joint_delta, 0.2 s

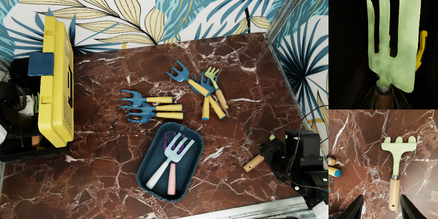R joints -7 54 35 -43 5 56, 229 -347 95, 44 -15 -89, -82 -46 -33, 56. L joints 8 113 89 -50 -7 7, 435 390 81, 25 17 -95, 5 -99 -16, 22. Camera 145 1 757, 39 -6 -92, -16 -99 0

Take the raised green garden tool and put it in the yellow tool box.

R503499496495512507499 L497530488516481511478
